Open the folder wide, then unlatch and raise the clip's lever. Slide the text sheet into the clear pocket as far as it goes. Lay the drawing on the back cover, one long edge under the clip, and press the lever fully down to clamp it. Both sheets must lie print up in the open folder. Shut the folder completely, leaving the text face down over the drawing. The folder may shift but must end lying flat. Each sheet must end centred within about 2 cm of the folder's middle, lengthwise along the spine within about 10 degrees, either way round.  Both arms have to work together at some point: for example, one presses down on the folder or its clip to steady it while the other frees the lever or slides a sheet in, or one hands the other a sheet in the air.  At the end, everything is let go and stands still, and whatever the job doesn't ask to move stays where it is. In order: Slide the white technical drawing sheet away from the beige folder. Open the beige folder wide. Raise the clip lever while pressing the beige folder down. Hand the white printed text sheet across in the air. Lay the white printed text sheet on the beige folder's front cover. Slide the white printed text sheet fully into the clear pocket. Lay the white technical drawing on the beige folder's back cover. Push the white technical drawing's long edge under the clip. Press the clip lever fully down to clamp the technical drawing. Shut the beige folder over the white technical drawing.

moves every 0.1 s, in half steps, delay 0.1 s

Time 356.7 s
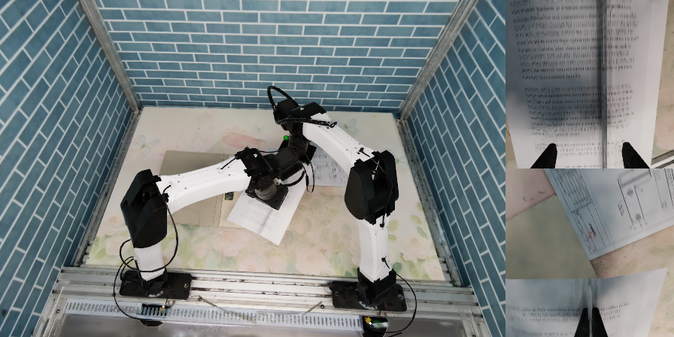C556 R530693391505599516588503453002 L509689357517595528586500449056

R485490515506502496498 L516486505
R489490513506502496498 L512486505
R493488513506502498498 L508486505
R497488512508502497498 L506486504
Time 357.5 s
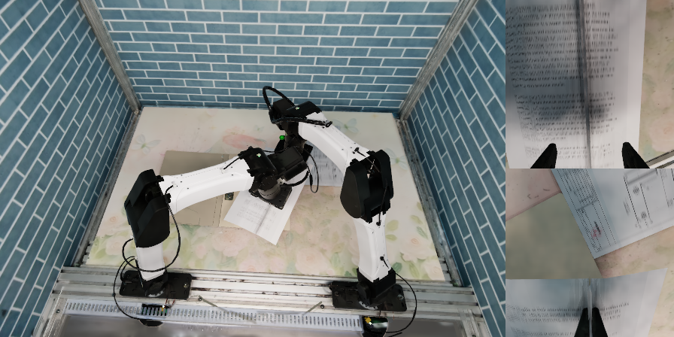C556 R529693391506599516589502454002 L511688357517594530586501449056

R497490508
R498494506
hold
R502506500
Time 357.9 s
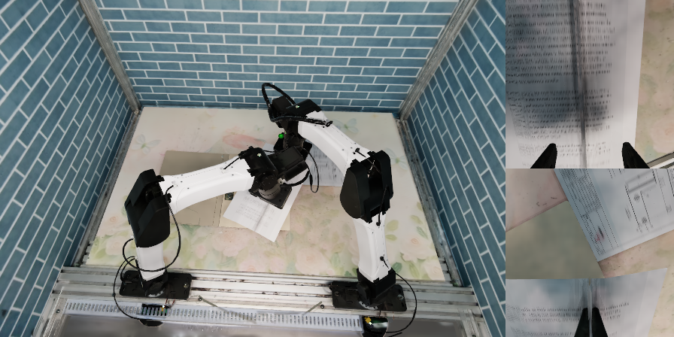C556 R528691393507598519588503453002 L511688357516594531586501450056

R500504498
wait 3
L498516500
L496534502500498500500
L492552503498496500500
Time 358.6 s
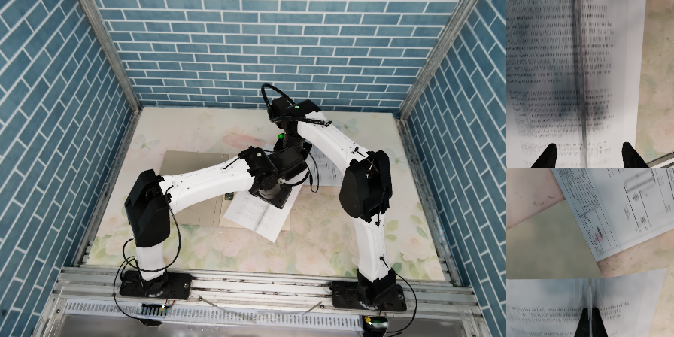C556 R528692392507598518588502453002 L511688357517594531586501450056

L488564503
L492546503498496500460
L500528502500496498460
L502514504500496496463
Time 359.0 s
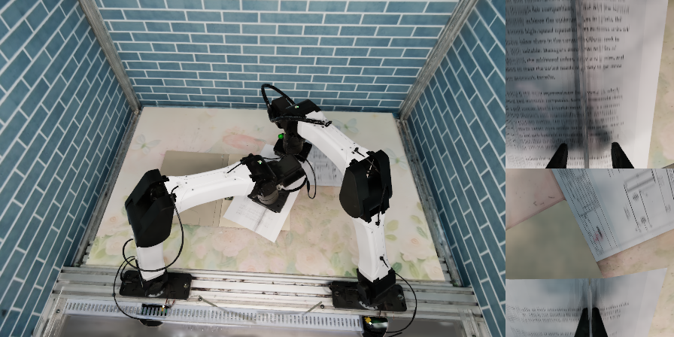C556 R528692392507598518588502453002 L510695357515594530587502450027

L498512502500498498484
L498514500
R496500502 L498514500
R494500502 L498512500
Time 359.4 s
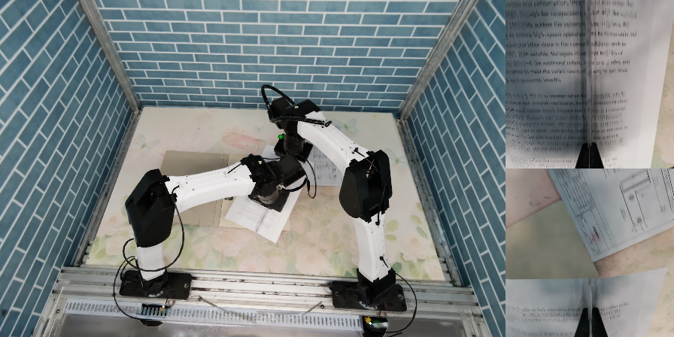C556 R529692392509598518588500453002 L510695357515594531587501452002

R494498500 L496508498
R494496498 L496506496
R494496498 L496504496
R496496496 L496502494
